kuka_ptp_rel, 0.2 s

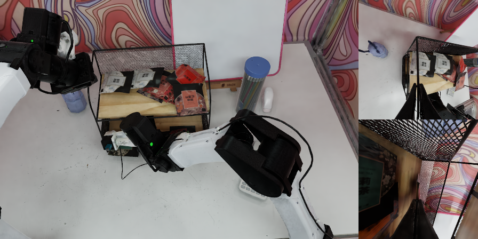R joints 54 124 73 17 32 -71, 392 88 60, 85 26 -46, 44 14 89, 3. L joints -13 91 91 -54 12 -21, 394 182 241, 51 -32 -80, 0 -93 37, 4. Camera -120 -1 790, 57 -3 -82, -6 -100 -1

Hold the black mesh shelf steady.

R: PTP_REL {A1 0.35, A2 -0.49, A3 -0.61, A4 0.90, A5 0.68, A6 -0.22}
R: GRIP(0.0)
L: GRIP(0.0)
